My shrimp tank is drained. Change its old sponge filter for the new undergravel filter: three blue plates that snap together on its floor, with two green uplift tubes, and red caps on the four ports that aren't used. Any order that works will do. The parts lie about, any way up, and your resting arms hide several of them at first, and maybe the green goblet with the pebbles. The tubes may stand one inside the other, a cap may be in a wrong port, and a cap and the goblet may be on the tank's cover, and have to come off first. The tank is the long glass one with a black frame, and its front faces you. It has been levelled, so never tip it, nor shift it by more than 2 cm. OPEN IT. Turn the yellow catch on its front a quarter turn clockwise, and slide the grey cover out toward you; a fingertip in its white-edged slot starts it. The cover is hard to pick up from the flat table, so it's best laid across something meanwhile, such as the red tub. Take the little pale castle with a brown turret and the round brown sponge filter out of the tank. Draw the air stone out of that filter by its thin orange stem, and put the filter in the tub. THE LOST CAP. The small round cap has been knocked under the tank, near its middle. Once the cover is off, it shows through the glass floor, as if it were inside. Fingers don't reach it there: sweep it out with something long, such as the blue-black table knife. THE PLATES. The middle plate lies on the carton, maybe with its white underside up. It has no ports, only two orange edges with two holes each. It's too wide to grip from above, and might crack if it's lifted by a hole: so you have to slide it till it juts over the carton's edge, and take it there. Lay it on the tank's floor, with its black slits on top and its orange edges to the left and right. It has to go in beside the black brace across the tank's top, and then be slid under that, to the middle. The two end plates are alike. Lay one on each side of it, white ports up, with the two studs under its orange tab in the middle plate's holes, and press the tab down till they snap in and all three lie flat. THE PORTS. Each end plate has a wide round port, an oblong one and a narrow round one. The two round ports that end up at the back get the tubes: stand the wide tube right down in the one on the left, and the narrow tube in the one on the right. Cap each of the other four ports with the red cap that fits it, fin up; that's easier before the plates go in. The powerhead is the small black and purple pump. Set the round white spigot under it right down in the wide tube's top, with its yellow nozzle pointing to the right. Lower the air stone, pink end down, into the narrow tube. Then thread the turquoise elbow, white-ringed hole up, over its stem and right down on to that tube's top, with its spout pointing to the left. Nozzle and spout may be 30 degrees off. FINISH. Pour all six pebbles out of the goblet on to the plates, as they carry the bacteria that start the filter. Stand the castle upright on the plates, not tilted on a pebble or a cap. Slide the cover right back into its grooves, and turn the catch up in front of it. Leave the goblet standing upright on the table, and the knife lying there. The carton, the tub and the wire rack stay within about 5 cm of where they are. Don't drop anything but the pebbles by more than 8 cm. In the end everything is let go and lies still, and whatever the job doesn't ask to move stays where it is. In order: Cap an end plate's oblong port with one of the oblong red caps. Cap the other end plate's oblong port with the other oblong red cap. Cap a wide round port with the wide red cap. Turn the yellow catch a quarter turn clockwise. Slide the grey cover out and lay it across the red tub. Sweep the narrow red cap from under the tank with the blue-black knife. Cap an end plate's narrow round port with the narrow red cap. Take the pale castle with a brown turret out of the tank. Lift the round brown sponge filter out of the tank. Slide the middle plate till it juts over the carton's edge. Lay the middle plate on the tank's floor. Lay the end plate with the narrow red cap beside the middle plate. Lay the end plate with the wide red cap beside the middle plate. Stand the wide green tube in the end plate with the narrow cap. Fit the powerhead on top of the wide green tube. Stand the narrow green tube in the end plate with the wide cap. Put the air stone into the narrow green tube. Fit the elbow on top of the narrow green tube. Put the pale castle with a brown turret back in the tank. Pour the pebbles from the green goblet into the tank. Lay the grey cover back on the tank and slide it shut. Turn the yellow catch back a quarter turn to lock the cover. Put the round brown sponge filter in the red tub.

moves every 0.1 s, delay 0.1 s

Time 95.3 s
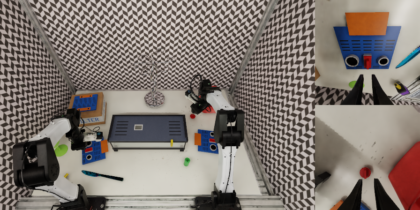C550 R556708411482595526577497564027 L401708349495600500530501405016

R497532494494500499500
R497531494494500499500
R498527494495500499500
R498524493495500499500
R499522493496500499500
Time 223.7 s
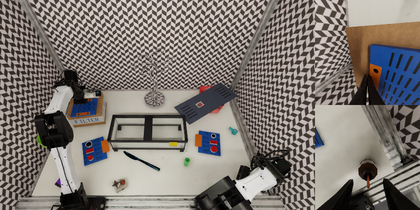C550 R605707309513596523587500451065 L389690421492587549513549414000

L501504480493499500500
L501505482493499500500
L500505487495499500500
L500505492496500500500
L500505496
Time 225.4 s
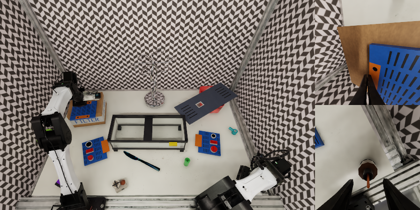C550 R605707309513596523587500451065 L390689414491589545514546412000

L498465516518500502500
L498460518521500503500
L498454521524500503500
L497447523527500503500
L497441526529500504500
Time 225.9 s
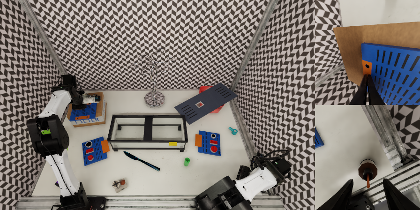C550 R605707309513596523587500451065 L391689409491588547514548413000

L497438528530501504500
L497438528530501504500
L497444528527501503500
L497450529524501503500
L498455529522501502500
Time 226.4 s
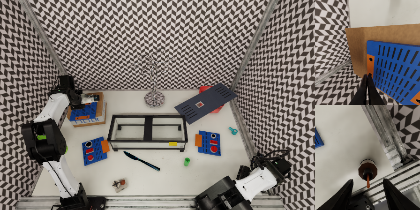C550 R605707309513596523587500451065 L391683409489582556513557419000

L498458528521501502500
L498458526520501502500
L498458526520501502500
L499460525519501502500
L499465522517501501500
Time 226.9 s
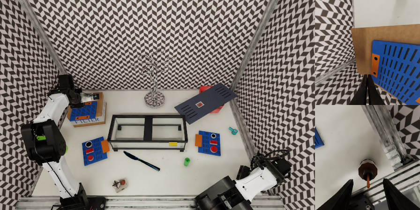C550 R605707309513596523587500451065 L391680410488579560512561422000

L499474519513501501500
L498483516510500501500
L498489512507500501500
L498492509505500501500
L499496505
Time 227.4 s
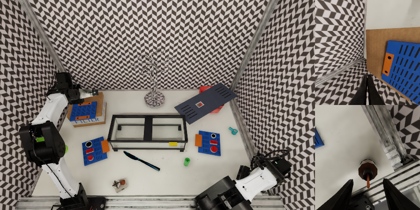C550 R605707309513596523587500451065 L391673415488571569510570429000

L499498502
hold
hold
hold
hold
L500502499
L500502499
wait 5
L498498494505486492540
L495495489511473484540
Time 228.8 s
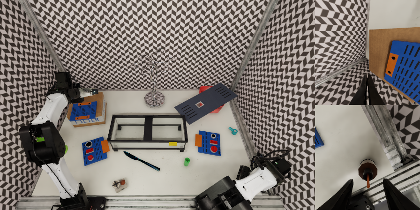C550 R605707309513596523587500451065 L390672416488570571511572431008

L494494481516464478524
L493488479520459475500
L495485480525459473500
L495485482527459472500
L494487481529460471500
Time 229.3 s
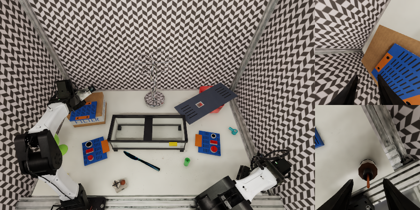C550 R605707309513596523587500451065 L389671407475563573554572457040

L493487481530461471500
L493487480532462470500
L493486480533463470500
L493486480535465469500
L493486479536466469500
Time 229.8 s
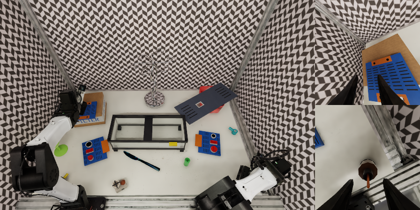C550 R605707309513596523587500451065 L388670397460551577584553509040

L493487478537468468500
L493487478538469468500
L493487477539470468500
L493488476540471468500
L493489475541473468500
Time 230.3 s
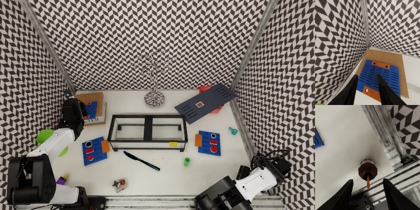C550 R605707309513596523587500451065 L387668388448537577584507553040

L492489475541474468500
L492490474542476468500
L493490474543477468500
L494492473543478468500
L494492473543479468500
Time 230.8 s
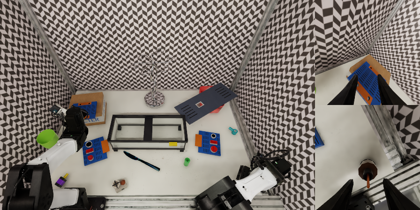C550 R605707309513596523587500451065 L386667379438523575558449563040

L493493472544480468500
L493494471544481469500
L494496471545483470500
L495497471545484470500
L495511474541487474500
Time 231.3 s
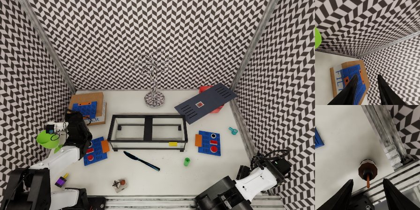C550 R605707309513596523587500451065 L386666371429510570520408534040

L496524477536489478500
L496542484523492486500
L498550490513495493500
L498544498508497497500
L497536504506498499500
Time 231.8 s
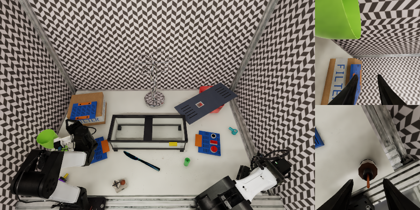C550 R605707309513596523587500451065 L385681367424506565499400508040

L496528509505498499500
L496525512504498500500
L497513509504498500500
L496505502503498500500
L496499496
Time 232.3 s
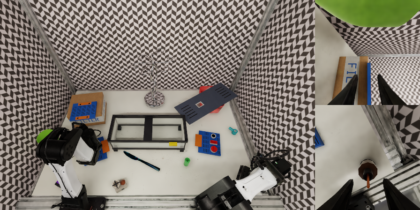C550 R605707309513596523587500451065 L385693372424506565498400506040

L497501495
L497502495
L497503495
L497504495
L498504496
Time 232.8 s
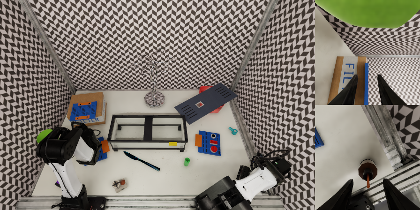C550 R605707309513596523587500451065 L385691372424504564497400502040

L499505496
L500505497
L500504498
L500503499
hold
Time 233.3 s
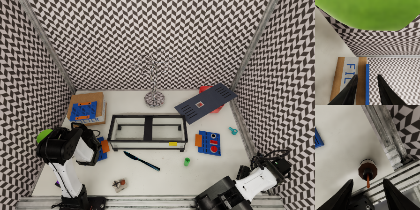C550 R605707309513596523587500451065 L385692371423504564497400503040

hold
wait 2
L499501510
L498501519499501500500
L498500519
L497499520
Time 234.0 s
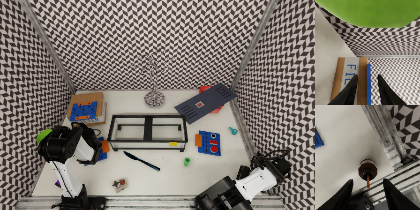C550 R605707309513596523587500451065 L384693373423504563498400504040

L498501519
L498502521
L500502517498502500500
L500501515
L500500513
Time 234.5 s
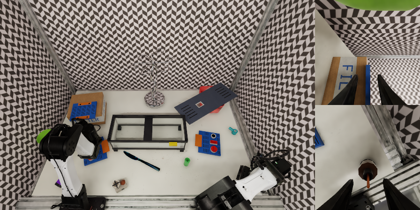C550 R605707309513596523587500451065 L383693379422504563498400504040

L499500514
L499500514500502500500
L499500515
L499499514
L500499512
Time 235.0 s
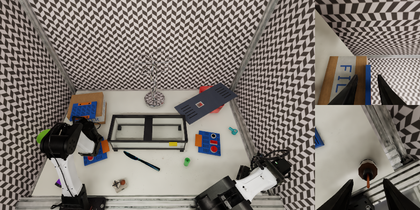C550 R605707309513596523587500451065 L382693382422504563498400504040

L500499508
L501500507499502500460
L501500506499502500460
L501500506500502500482
L501500506499502500491
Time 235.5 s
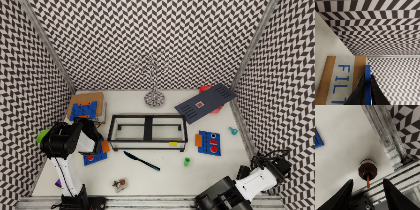C550 R605707309513596523587500451065 L382692383423504563498400503010

L501501505499502500491
L501501504499502500491
L501501503
L501502502
L502502501
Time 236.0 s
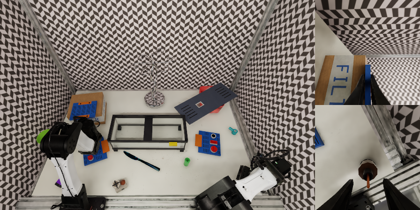C550 R605707309513596523587500451065 L382692384423504564498400504010

L502501501
L501502500
L501502500
L502501501
L501501500
L501502500
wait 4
R497486500500500501500 L501491499497500500491
R493471500500500502500 L502481497494501501491
R485456513503495500500 L513469495488506503491
R475449525505490497500 L523459492483511505491
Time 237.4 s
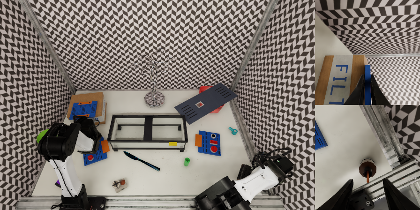C550 R606702310514596524587500451065 L382690385424507565498400509010

R462448537508485497500 L541454488478519508491
R457447541509484498500 L555453486474525510491
R458446541511484499500 L562458484470529513491
R461445542511484499500 L563463484468530515491
R463445541512484500500 L563465486470531517491
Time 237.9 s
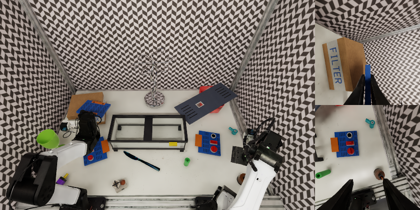C550 R591678328512590542597498477065 L402673381447523582515408535010

R464445542512484500500 L562467485471532518491
R471455535510487501500 L562474483473533518491
R476464529508489502500 L561476482474534518491
R487480516505494502500 L561478481477535517491
R493491508502497502500 L562479482479535517491
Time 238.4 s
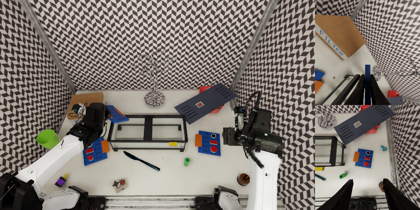C550 R579659343501583556600500500065 L429663378482549585553431550010

R496497502 L558482487483532515491
R497497502 L553484490485530513491
R497497502 L533493494492519509491
R497497502 L517500498499510505491
R498497502 L504499500504503502491
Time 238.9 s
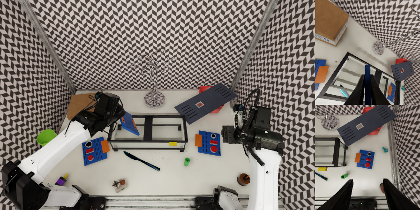C550 R578658344499582557600501501065 L451662374507570572580453538010

R499498502 L500493504506500501491
L499485507508498499491
L499481508509498498491
L499481508509497498491
L499481509509497498491
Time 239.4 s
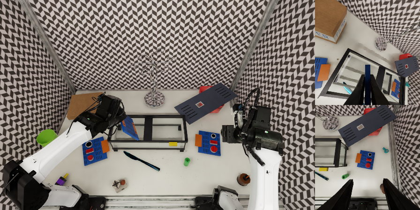C550 R577657344498582557600501501065 L452665373508572569582457537010

L498482508509497498491
L498483507508497499491
L498486505506498499491
L498489502504499499491
L499493501
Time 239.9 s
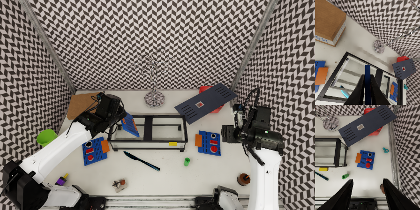C550 R577657344498582557600501501065 L452662375507568573581454536010

L499496500
hold
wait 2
L503508501500501500491
L505515502501502500491
L507523502501504500491
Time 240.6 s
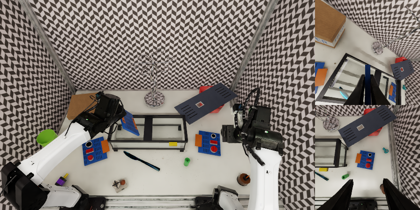C550 R577657345498582557600501501065 L452661375507566575581452534010

L508529501500506500491
L510524502500508499491
L512519504500510498491
L513514505500511497491
L513514504500512497491
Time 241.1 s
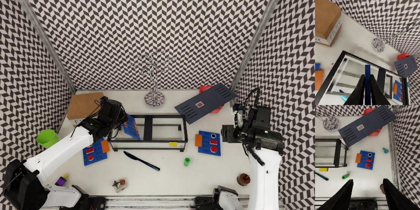C550 R577657345498582557600501501065 L454669375512566574584453528010

L511515504499511498491
L511516504499511498491
L512515504499512498491
L511517505499512498491
L511518504498512498491
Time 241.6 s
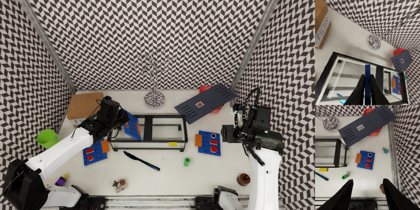C550 R577657345498582557600501501065 L457671377522564573585450518010

L512518504498512498491
L513518504498512497491
L513518504498512497491
L513520504498511496491
L514520503498511495491
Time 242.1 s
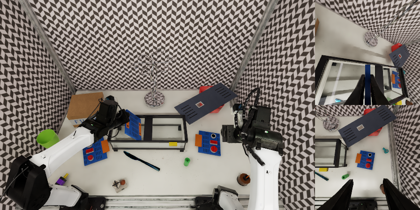C550 R577657345498582557600501501065 L460674379532563571585449508010

L515522503499509493491
L516523503499508492491
L516524502499506490491
L516523502499504489491
L515522502499503488491
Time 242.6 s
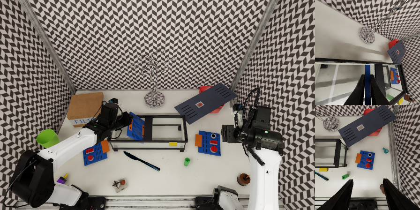C550 R577657345498582557600501501065 L464680379541561568583444501010

L515520502499502487491
L516519502499502487491
L516519501499502487491
L517517501499502486491
L518516500498502486491
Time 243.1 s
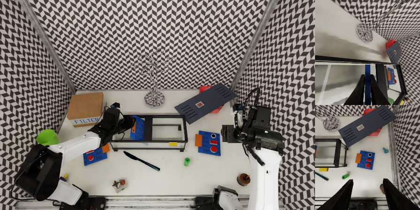C550 R577657345498582557600501501065 L467687380547556568576435500010

L518514500498502487491
L518511499499502488491
L517509499499502489491
L515508498499502491491
L513509498499502492491
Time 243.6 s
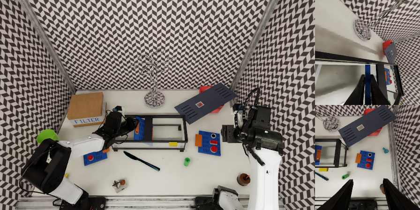C550 R577657345498582557600501501065 L471692380553551568568427501010

L512510497498502493491
L512512497498502493491
L510511497498502494491
L508509497498502495491
L506508497498502496491
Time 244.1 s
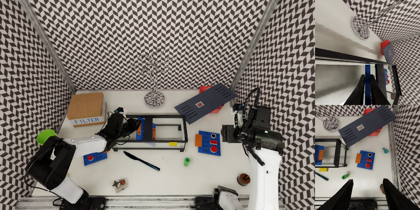C550 R577657345498582557600501501065 L474693380555548568565424501010

L506507497498502497491
L505507497498502497491
L505507497498502497491
L504507497498502498491
L503505497
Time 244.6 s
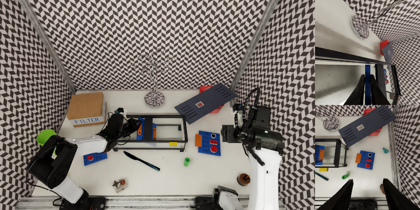C550 R577657345498582557600501501065 L474694380557547568563422501010

L502504497
L501503498
L501503498
L500502499
hold
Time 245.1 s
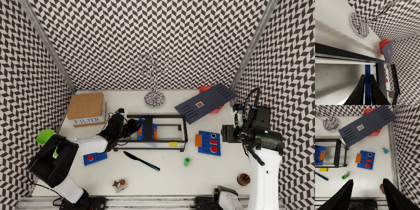C550 R577657345498582557600501501065 L475695380558547567562421501010

L499502500
hold
L499502500
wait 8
L499503499500500503514
L498505499500500505513
L498506500500500506511
L498506500500500507500
L498505501500500507500
L499504502501500507500
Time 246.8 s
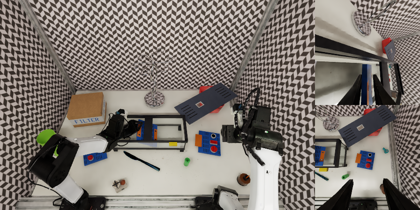C550 R577657345498582557600501501065 L474697379556550565565424502022

L500503503502500507500
L500503503502501507500
L500503503502501507500
L500502503501501507500
L500502503501501507500
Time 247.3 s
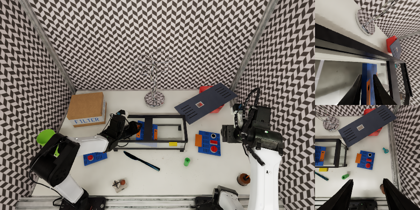C550 R577657345498582557600501501065 L473700379553555565571429503022

L500502503501501507500
L499503503501501507500
L499504503501501507500
L500504503501501507500
L500503503501501507500
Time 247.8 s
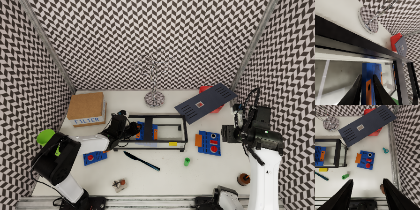C550 R577657345498582557600501501065 L472703379550560563575434503022

L500503503501501507500
L499505503501501508500
L497507502500501509500
L496508501500500509500
L495509500499500510500
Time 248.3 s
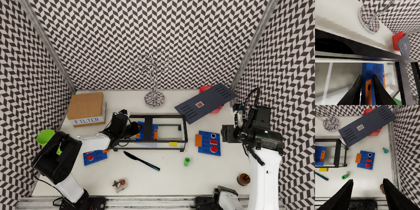C550 R577657345498582557600501501065 L472703379548561563578438501022

L494511500499499510500
L493513499499499511500
L492514499499499512500
L491515499498499512500
L491516499498499513500
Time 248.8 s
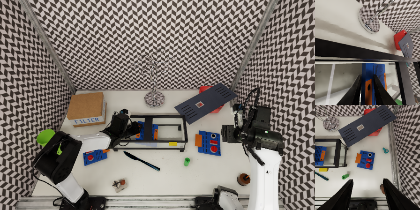C550 R577657345498582557600501501065 L472703380546563563581441499023

L491516499498499512500
L491515499498498511500
L491515499498498510500
L491515499498498509500
L491515499498498509500
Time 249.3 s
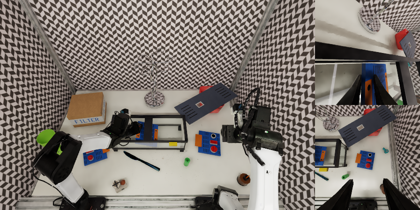C550 R577657345498582557600501501065 L472703380544564563583444499023

L491515499498498509500
L491515499498498509500
L491515499498498509500
L494511499498499506504
L497506499499500503500
L499502499500500501509
L502493501502500497506
L500492501502500498508
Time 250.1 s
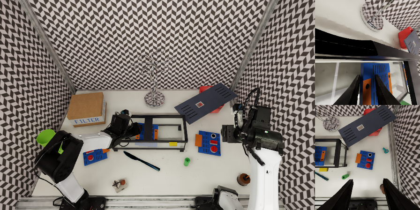C550 R577657345498582557600501501065 L472706379543566562584446500031

L498493501502500498506
L497494501502500498509
L496494500502500498506
L494494499
L491494499
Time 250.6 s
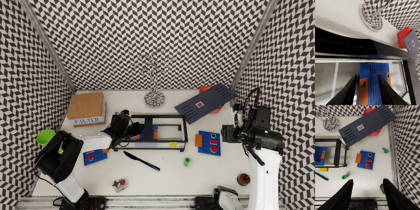C550 R577657345498582557600501501065 L472706379544566561583445499043

L490494499
L488495499
L488495499
L488495499
L490495499
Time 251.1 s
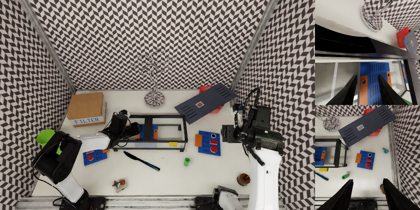C550 R577657345498582557600501501065 L470706379545565561583444498043

L493495499
L494495499
L494495499
L494495499
L496495500
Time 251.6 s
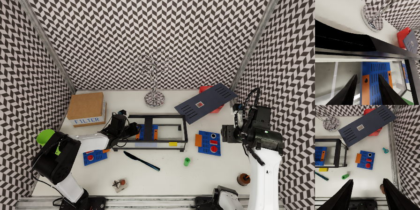C550 R577657345498582557600501501065 L469706379545565561583444499043

L498496500
L499498500
hold
hold
hold
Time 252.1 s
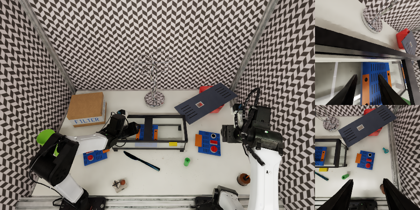C550 R577657345498582557600501501065 L468704379545564562583444498043

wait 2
L498489495500501502500
L496477491499502504500
L496475489500509511460
L498479490501516516460
L499491490502526524479
